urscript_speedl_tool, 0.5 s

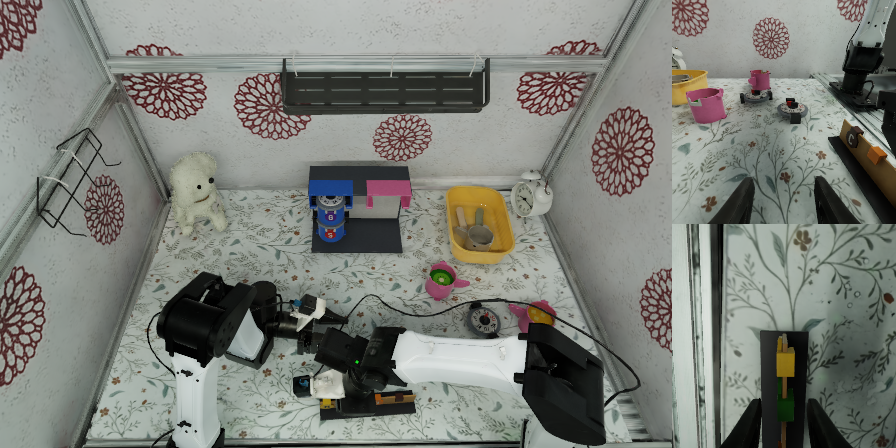R 16 837 243, -25 97 -2, -8 0 100, 36. L 11 811 375, 99 7 -8, -8 -1 -100, 41. Camera 897, 0 77 64, 100 0 0

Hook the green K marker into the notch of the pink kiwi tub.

speedl(in_tool([-0.001, 0.000, 0.000, 0.00, 0.00, 0.00]), a=5) # right
rq_move(160) # right
speedl(in_tool([0.000, 0.000, 0.000, 0.00, 0.00, 0.00]), a=5) # left
rq_move(144) # left
